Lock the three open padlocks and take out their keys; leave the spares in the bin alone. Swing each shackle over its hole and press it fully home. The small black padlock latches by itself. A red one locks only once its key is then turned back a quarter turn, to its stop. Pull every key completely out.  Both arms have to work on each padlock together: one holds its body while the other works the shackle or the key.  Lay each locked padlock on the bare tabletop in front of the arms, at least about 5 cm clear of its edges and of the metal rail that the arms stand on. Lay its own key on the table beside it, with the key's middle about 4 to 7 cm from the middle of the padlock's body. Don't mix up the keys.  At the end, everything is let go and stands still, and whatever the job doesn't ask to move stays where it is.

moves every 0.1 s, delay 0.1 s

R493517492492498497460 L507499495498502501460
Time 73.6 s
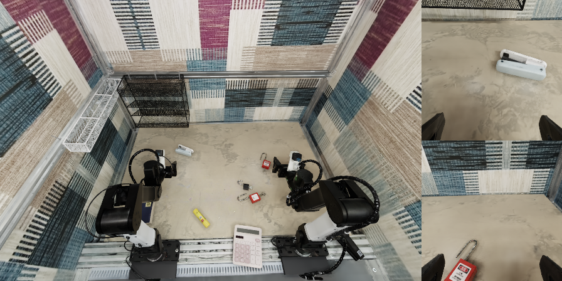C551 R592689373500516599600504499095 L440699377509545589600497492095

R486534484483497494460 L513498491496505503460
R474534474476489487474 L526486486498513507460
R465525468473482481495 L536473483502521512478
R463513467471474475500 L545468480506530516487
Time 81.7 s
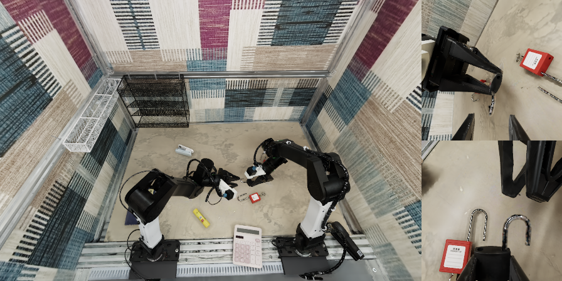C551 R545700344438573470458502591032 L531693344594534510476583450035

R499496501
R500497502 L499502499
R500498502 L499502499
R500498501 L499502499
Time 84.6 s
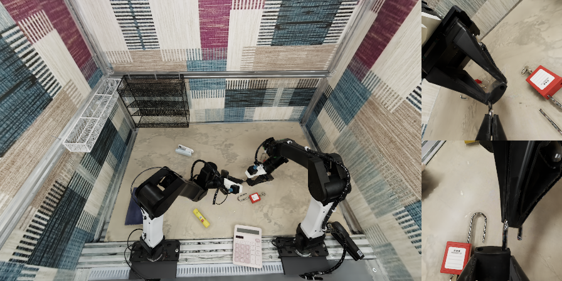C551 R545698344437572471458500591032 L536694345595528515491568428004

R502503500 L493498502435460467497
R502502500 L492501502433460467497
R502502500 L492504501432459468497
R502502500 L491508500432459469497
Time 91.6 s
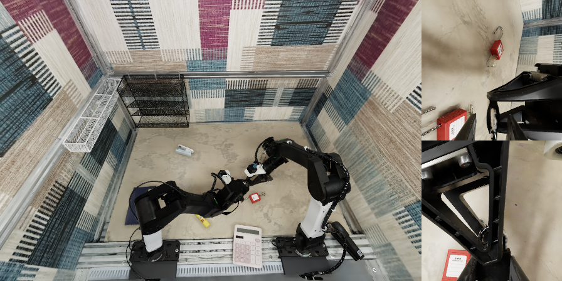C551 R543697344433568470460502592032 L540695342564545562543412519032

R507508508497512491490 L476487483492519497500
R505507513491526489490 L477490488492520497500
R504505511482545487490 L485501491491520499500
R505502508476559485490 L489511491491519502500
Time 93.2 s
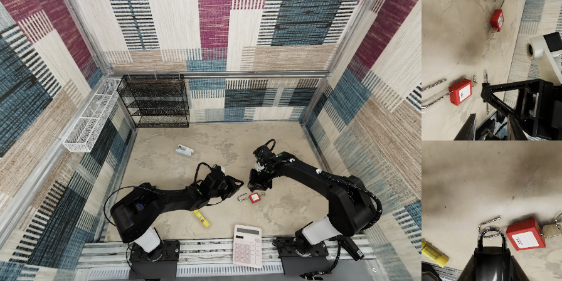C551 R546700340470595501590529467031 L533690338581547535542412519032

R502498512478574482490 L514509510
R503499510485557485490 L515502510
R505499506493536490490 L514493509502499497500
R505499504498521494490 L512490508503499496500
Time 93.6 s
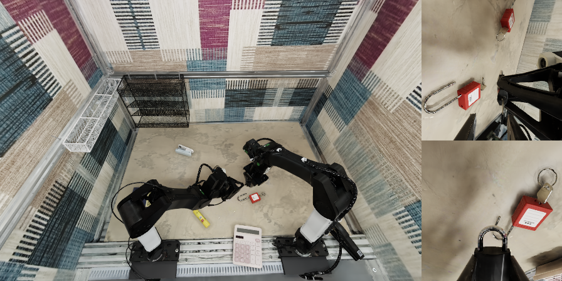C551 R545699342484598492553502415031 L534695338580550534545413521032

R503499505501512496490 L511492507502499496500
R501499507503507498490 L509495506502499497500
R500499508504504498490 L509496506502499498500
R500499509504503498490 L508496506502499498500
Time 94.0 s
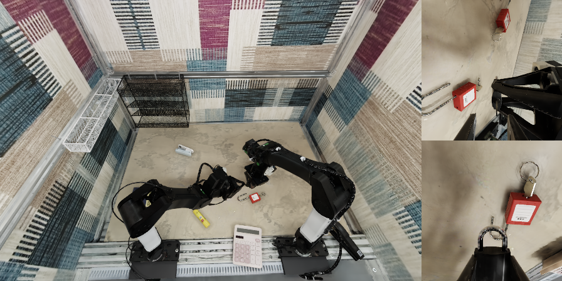C551 R546699341486598490543497410032 L535694339580549535544413521032

R499498509504502499490 L507496505
R498499508504501500490 L504495504
R498500505 L502497503
R498501503 L501498502
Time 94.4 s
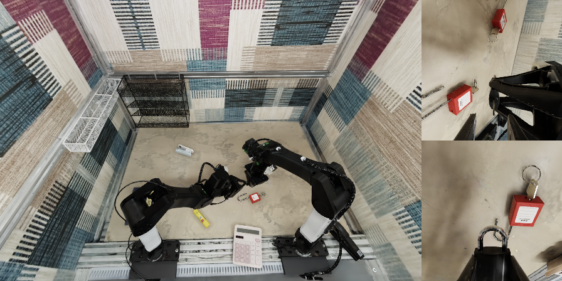C551 R546699343487599493541498409032 L537693340581547536543412519032

R499500501
hold
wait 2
L506504502500500499500
L511506505501500499500
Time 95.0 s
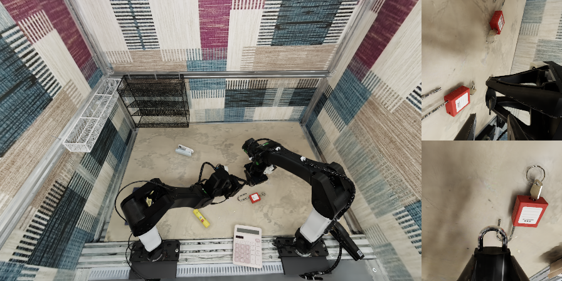C551 R546699344487599494541500409032 L537693341581546536542411519032

L513507506
L512505505
L507500504502500498468
L504498502502500498468
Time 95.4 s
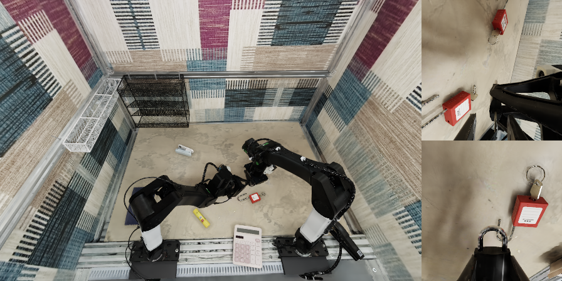C551 R546699344487599494541500409032 L540696342581547536542411519023

L501497501501500499487
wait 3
R505502500500500498490
R510503502501501495490
R512505503501501495490
R515506504501501495490
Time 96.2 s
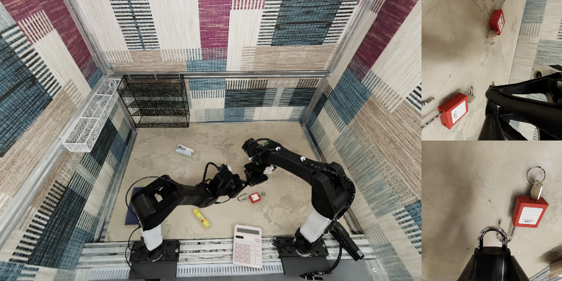C551 R546699344487599494541500409032 L541695342581545537541411518001

R516507505501500495490
R517508505500500496490
R518509506500500497490
R516510507500500499490
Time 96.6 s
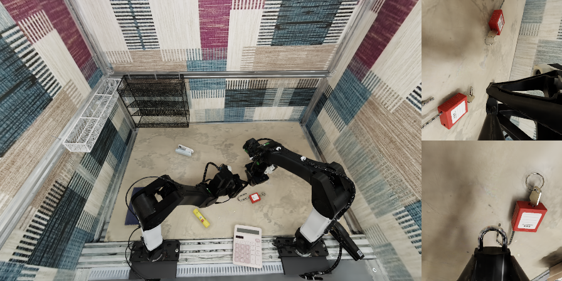C551 R548699345489599495541500409032 L541695342581545537541411518001

R514510506499499500490
R513510505499499501490
R511509504
R510510502498500501490
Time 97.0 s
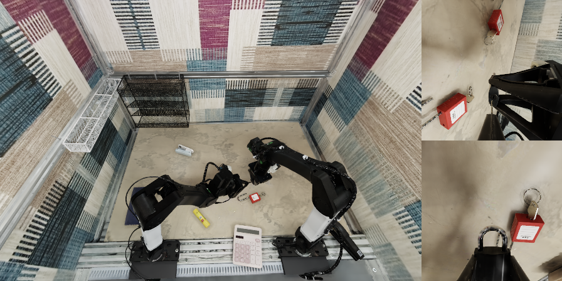C551 R552701346489599495541500409032 L541695342582545537541411518001

R506507501
R504507500
R502506499
R502506498
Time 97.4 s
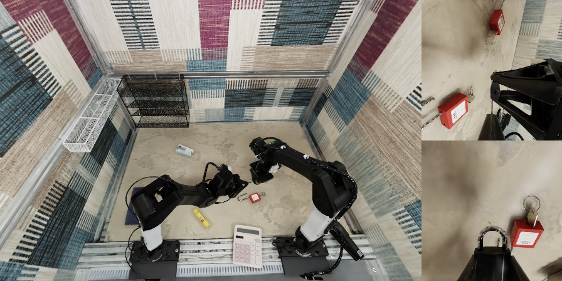C551 R554702347488599495541500409032 L541695342581545537541411518001

R502506498
R502506498
R502505499
R502503499
hold
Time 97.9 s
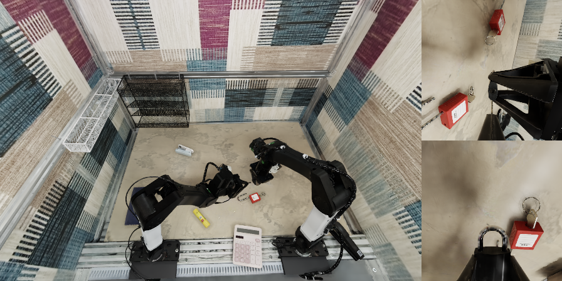C551 R554703347488599494541499409032 L541695342581545537541411519001

hold
hold
hold
R499501510504493498490 L498502508509502503500
R499502521508486496490 L497504516517504507500
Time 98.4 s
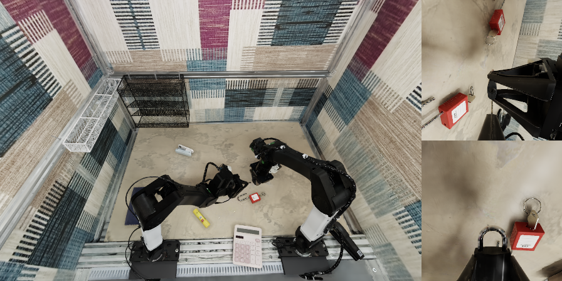C551 R554703347488599494541499409032 L541695342581545537542411518001

R496503535513475493490 L495508528529506514500
R493501548519466490490 L494513538537507520500
R490498556523461488490 L495516543542508524500
R488497555524458485490 L496516542544509526500
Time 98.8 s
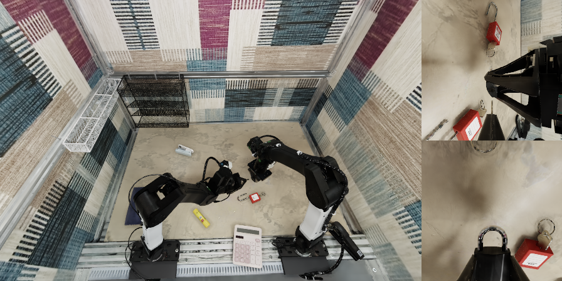C551 R554706354494600499560502420032 L540698349578546542554416493001

R488501551523460484490 L497517536542509526500
R489505548521463484490 L498518532539509525500
R491511539518470486490 L498521525533507522500
R492515533516475487490 L499523521528506519500
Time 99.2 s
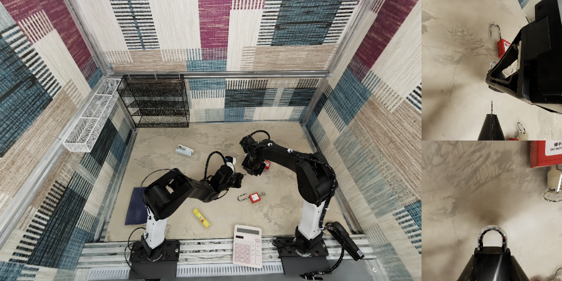C551 R552710365504599514586504449032 L539704357571547552569441459001

R493516524513482491490 L499524515520504513500
R496520515510488493490 L500525512514502508500
R498517510507493495490 L501520509509501504500
R497513509506496496490 L501516507506500502500
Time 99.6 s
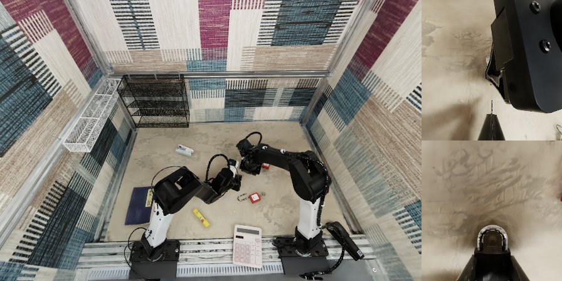C551 R551717369508597521594500465032 L538712360567548556574460446001

R495505510506498498490 L501508506504499500500
R496503508505499498490 L501504506503499499500
R497503506504499498490 L501503505502499498500
R497503504503499498490 L501504505
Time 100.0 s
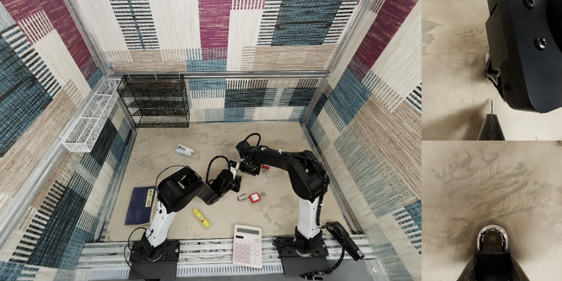C551 R551718371509597524594500467032 L538714361567548557574462444001

R498503504503499498490 L501505504
R498503503503499498490 L500506504
R498503502 L500505503
R499502501 L500501503
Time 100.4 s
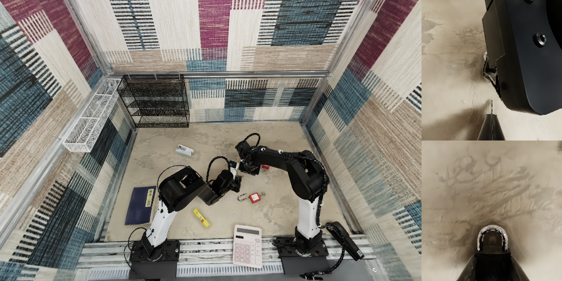C551 R551718372509596526594500467032 L538715361567547557574462444001

R499502500 L500499503
R500502500 L500499502
R500502499
R500502498
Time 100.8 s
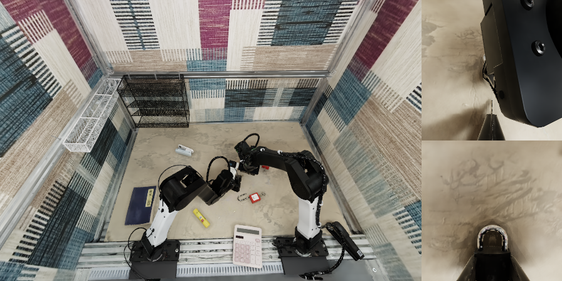C551 R550718372510595528595499467032 L538715362567546558574462444001

R500502498
R500502498
R500502498
R500502498
R500502498
R500501498499500500515 L500500499500500500530
R500499498499500500515 L500499499500500501530
R501499497498500500512 L498497498499500501520
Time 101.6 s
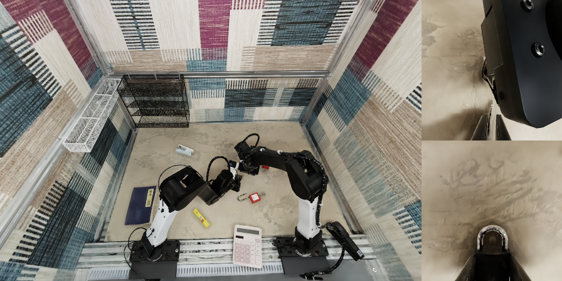C551 R551719372511595528595499467039 L538715362567546558574462444019

R501498496 L496496496
R502491494497500499500 L492489492
R503485491496500499500 L489482488
R505467493495499500517 L482458479505504499507
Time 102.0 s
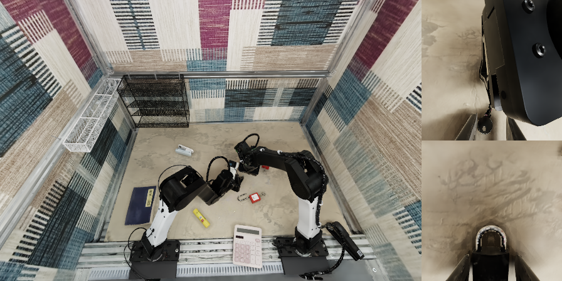C551 R551719372511596528595498467045 L538715362567547558574462445029

R506448497496499502517 L477437473511507496507
R525445506496503504509 L466437464520511495500
R544445516498508507500 L460446459526515495500
R558456518498511506500 L458468459526515498500
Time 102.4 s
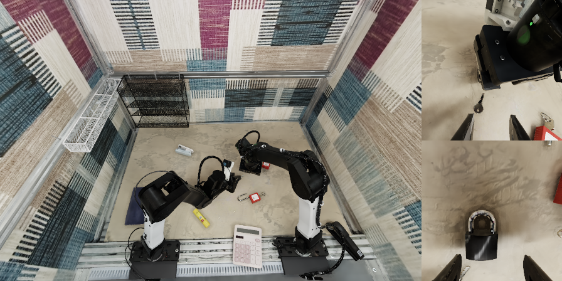C551 R554713370512598518595495468062 L529699354571537560570466438036

R558468516497510505500 L462477462525514499500
R538474511499505504500 L475475471521512498500
R522476509501502504500 L483473477517509497500
R509477508503500504500 L493474486513507496500
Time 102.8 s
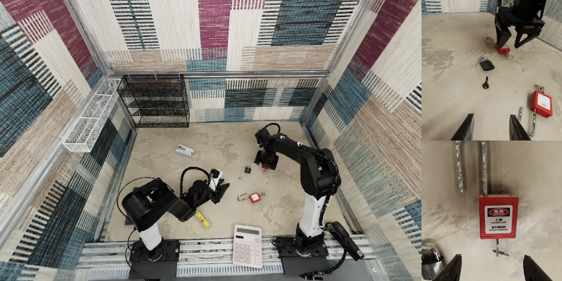C551 R573710373511599510590495456062 L516696345577528558564478426036

R503477508505499503500 L497482489509505497500
R501477509505500502500 L498490492505504499500
R501477510506500502500 L497495492503504500500
R501477510506500502500 L497497492502503500500
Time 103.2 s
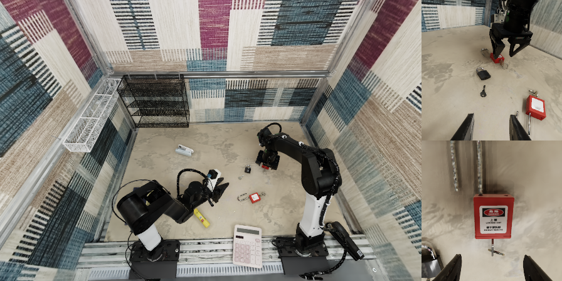C551 R573710372509599508590495457062 L516691344579521558561482423036

R501478510506501502500 L497497492502503500500
R501479509506501502500 L498496493502502500500
R502482506505501501500 L500496496
R501487503504500501500 L501498498
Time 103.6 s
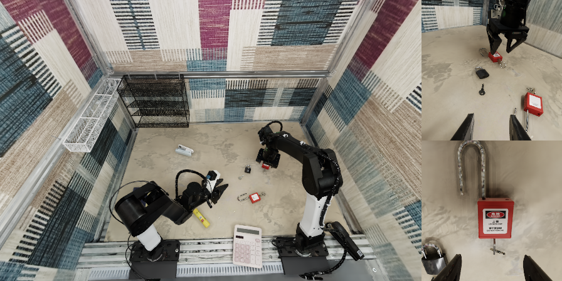C551 R574707374508599511590497457062 L515691342580521556560483422036

R500494502
L500502499
R500503500 L500502499
R500503500 L500502500
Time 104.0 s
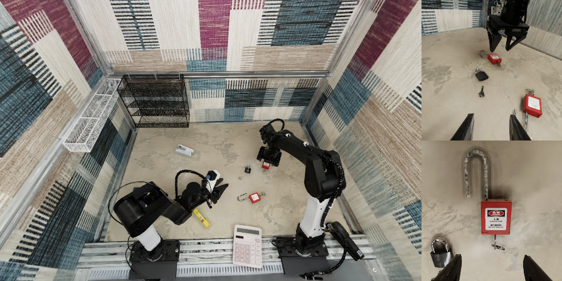C551 R574704375507599514590499457062 L515690342580520556559484421036

R500503500
R500502500
R500502500
R500502500
R500502500
R500502500
R500502500
R503508506
R505513513501499500500
R508524516
R509532518
R506533514
R503532509499499500500
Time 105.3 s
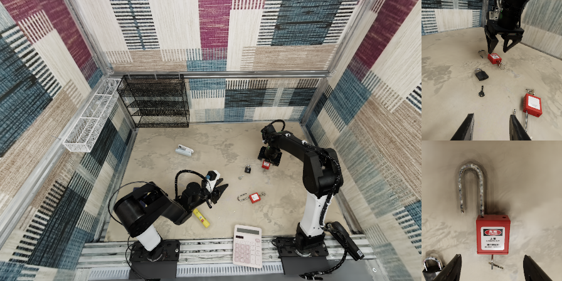C551 R576708378507599514590500457062 L515690342580520556559484421036

R501527503
R500524499
R501518497
R501514496
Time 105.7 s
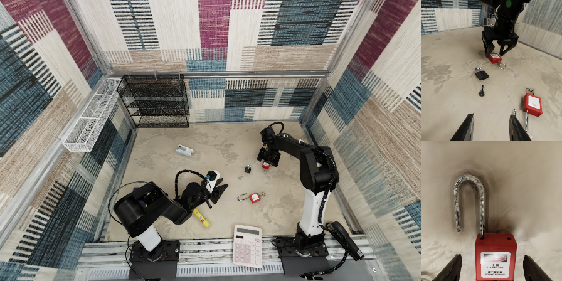C551 R577715381507599515590500457062 L515690342580520556559483421036

R501512496
R501511495
R501512494497500500500
R501512494497500500500
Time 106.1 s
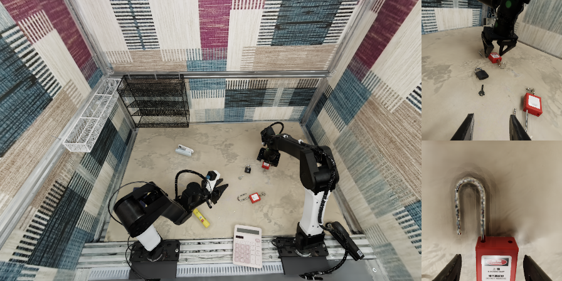C551 R577715382507598516590501457062 L515690342580520556559483421036

R501511494497500499500
R500506496
R500502499
hold
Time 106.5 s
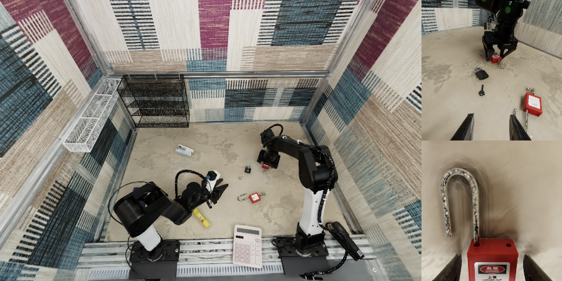C551 R577718380507599513590499457062 L515690342580520556559483421036

hold
R499499500500500500463
R500499500500500500463
R500499500500500500481
